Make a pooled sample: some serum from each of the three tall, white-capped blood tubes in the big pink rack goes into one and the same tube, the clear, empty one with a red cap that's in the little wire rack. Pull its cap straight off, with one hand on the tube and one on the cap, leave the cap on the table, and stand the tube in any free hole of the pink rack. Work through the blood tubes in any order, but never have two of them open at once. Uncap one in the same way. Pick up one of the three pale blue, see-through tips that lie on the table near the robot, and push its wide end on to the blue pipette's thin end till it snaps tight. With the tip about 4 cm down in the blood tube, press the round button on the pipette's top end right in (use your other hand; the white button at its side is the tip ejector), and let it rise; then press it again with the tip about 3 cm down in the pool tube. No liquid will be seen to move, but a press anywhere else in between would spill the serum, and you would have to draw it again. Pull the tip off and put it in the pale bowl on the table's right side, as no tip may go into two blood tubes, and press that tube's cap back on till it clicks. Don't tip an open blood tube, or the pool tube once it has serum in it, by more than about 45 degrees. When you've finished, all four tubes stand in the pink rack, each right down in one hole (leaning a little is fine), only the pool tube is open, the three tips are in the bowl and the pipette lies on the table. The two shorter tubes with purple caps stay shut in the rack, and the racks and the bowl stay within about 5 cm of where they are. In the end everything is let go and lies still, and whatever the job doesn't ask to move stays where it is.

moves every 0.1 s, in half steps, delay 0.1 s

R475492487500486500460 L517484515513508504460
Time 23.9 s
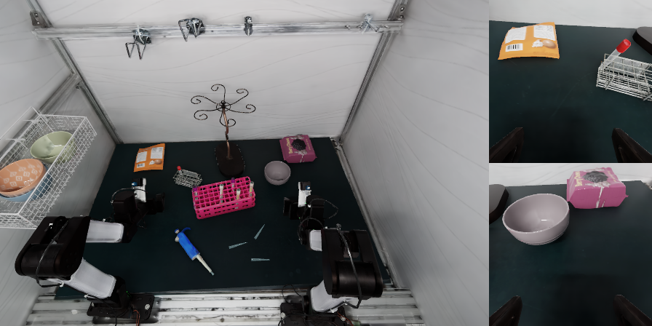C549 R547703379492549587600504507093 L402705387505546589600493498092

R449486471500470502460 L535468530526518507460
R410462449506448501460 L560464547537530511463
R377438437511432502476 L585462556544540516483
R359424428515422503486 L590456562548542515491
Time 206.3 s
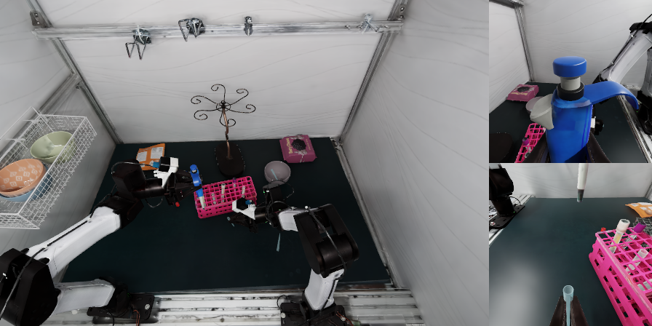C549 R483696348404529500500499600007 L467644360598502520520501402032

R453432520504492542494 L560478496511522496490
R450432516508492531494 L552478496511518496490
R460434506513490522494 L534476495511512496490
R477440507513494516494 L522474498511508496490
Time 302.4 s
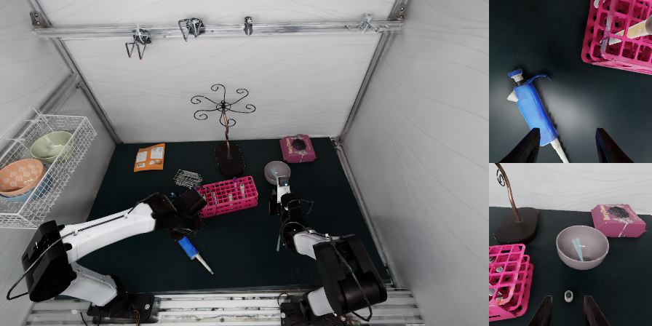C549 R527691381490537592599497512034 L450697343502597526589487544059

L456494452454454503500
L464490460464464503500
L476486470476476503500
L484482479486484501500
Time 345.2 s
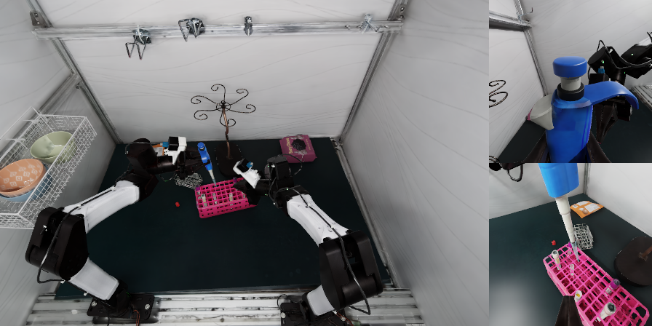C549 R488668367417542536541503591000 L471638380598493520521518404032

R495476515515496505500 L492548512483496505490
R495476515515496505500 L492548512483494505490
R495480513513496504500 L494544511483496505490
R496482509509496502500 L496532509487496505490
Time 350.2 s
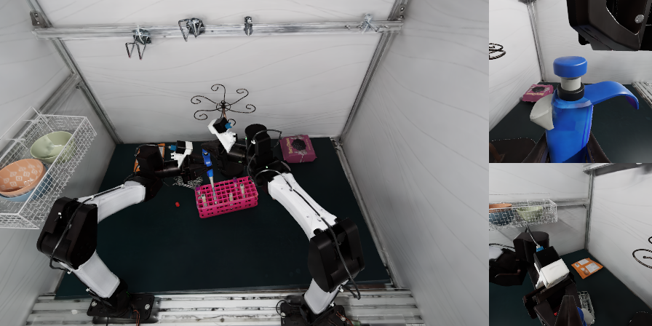C549 R465627377408509538539499592000 L471652385597501523523504403032

R489532516
R489544515
R489554515
R491546514
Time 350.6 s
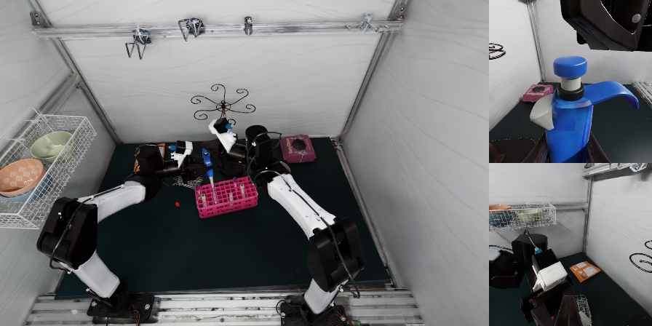C549 R465627377408507539539497592000 L471652385597501523523504403032

R489538515
R489534515
R489534515
R491536514
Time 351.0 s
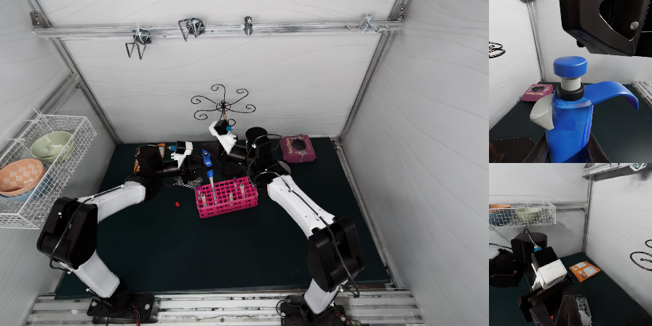C549 R465628377408506539539496592000 L471653385597501523523504403032

R488536513
R490534512
R493524507
R496514503 L504496497
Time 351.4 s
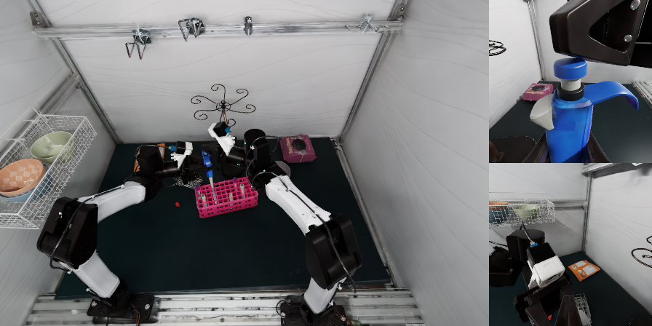C549 R464630378408507540540497592000 L470653385597501523523504403032

R498512502 L504494497
R498512500 L504494497
R498512500 L504494497
R498512500 L504494497
R500512500 L502494498
R500510500 L500494500
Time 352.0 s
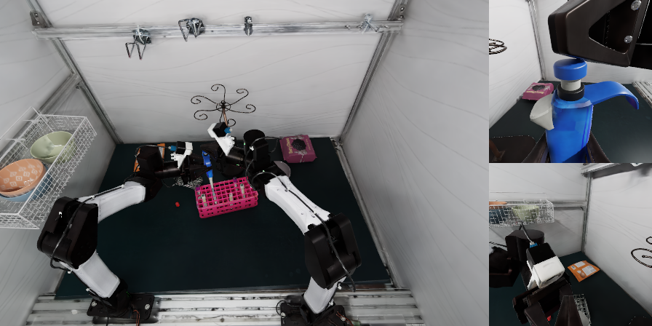C549 R463631379409506540540496592000 L470653386597501524524503403032

R500508500 L500494500
R500506500 L500494498
L500494500
L500494500
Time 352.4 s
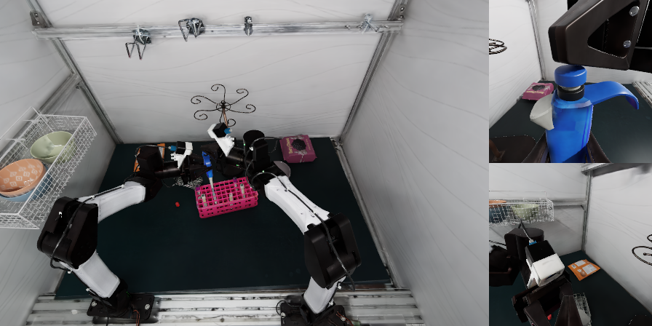C549 R463632379409507540540497592000 L470653386597501524524503403032

L500494500
L500494500
L500494500
L500494500
L500494500
R500504500 L500494500
R500508500 L500494500
R500508500 L502494498
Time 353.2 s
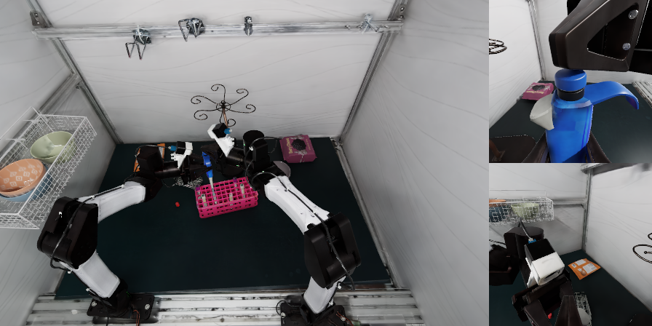C549 R463632379409508540540497592000 L470653386597501524524503403032

L500494500
L500492500
L500492500
L500492500
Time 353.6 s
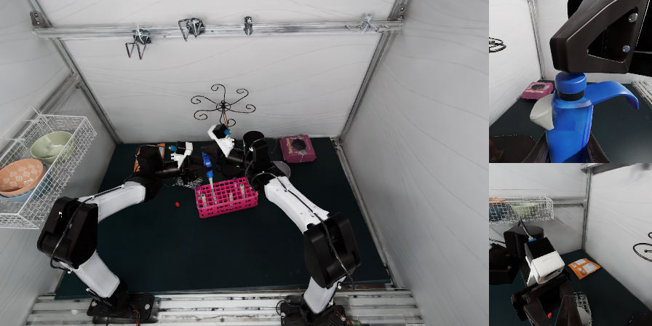C549 R463633379409507540540497592000 L470654386597502523523503403032

L500492500
L500494500
L500494500
R500504500 L500494500
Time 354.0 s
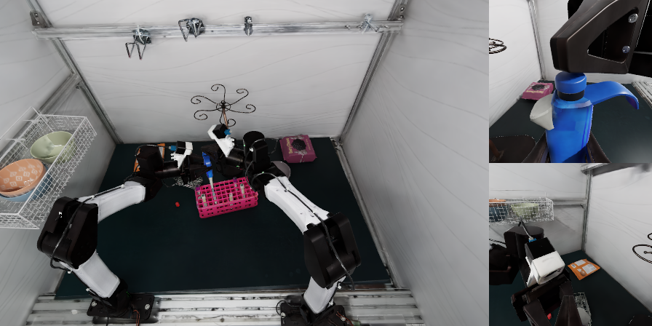C549 R463633379409507540540497592000 L470653386597502523523503403032

R500504500 L500496500
R500504500 L500496500
R500504500 L500496500
R500504500 L500496500
R500504500 L500496500
R500504500 L500496500
R500504500 L500496500
R500504500 L500496500
R500494500 L500496500
R502484500496500499500 L500496500
R500468498
R499452496
R521444484500498500500
R544442473 L500504498
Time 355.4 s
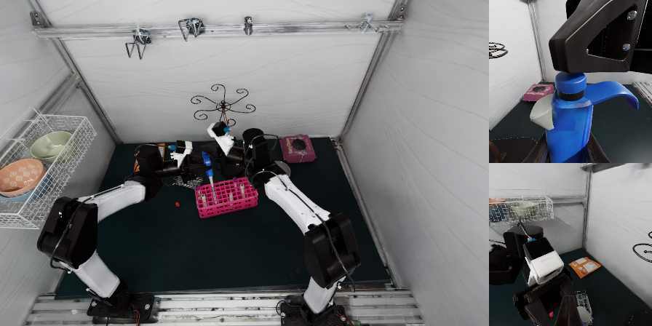C549 R463631379409510540540499592000 L470652386597500523523505403032

R581436455509496504500 L500508498
R611426441516496507500 L500510498
R600456429520492510534 L496490489500500500490
R570484421527484511534 L494474479504500499490
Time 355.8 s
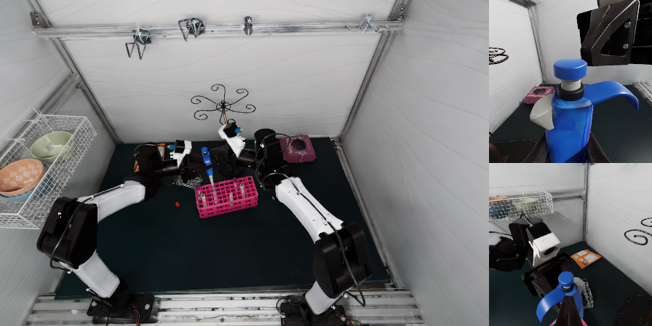C549 R474632375409514540541504591006 L470651386597499523523507403032

R534526416529476513522 L489460467506502499490
R517546421531472512500 L490456461506502499490
R512548426536472515500 L492468440495508503490
R513536430540474518500 L497482425481514508490
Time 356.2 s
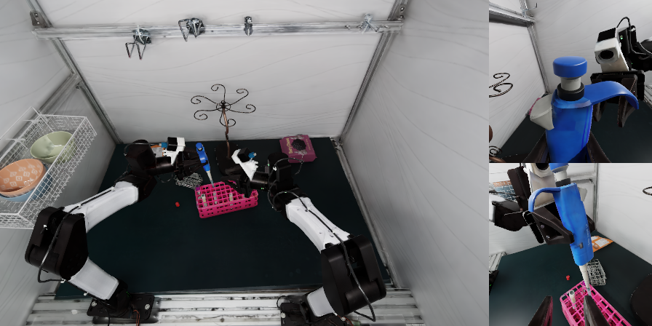C549 R480649365407516532534509594033 L469640381597494522523515404032

R493520444543468520500 L503498412472520512490
R474518460541462522500 L507510405466524515490
R455510480537458521500 L509526425464520515490
R446504484533456522500 L507534445466516515490
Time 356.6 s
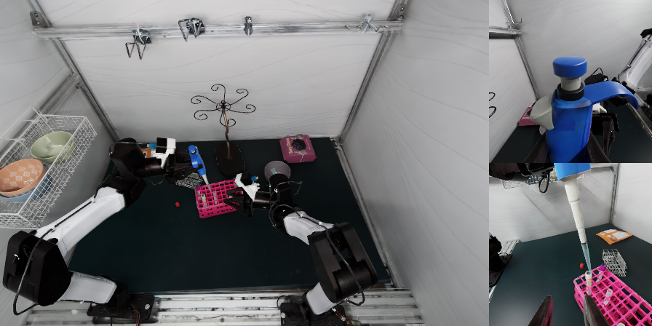C549 R481667356403512520521509597033 L468628368599494514515517403032

R451482487531462520500 L507542474470508512490
R458460496533470520500 L505544495474504511490
R466438503535482520500 L505542503479502508490
R464430503532490518500 L505538505481502508490
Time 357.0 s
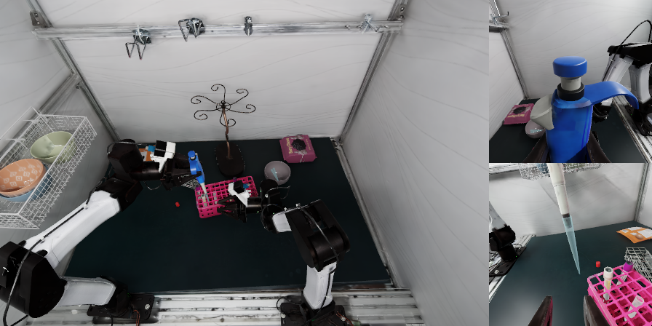C549 R474679353400508502503511599033 L469628360600498508508511401032

R457434500529494515500 L505534505483500507490
R452436504525496513500 L505534505483500507490
R457440511523498512500 L505532505485500505490
R464444515523500512500 L503526505489500504490
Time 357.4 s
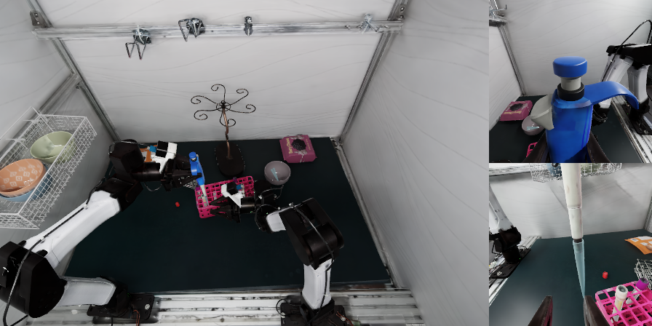C549 R468677351400505496497507600033 L469630360600500508508507401032

R479446516520502510500 L504520507493500504490
R487448517518504511500 L501518506495500503490
R493450516518504511500 L501512504
R493450516518502511500
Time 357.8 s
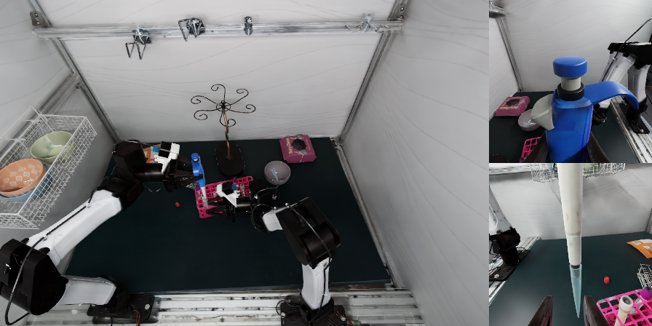C549 R465677351400505496496506600033 L469633361600502507507503400032

R495448513518502511500
R495448513518502511500
R494454511518502511500
R497462507514500507500
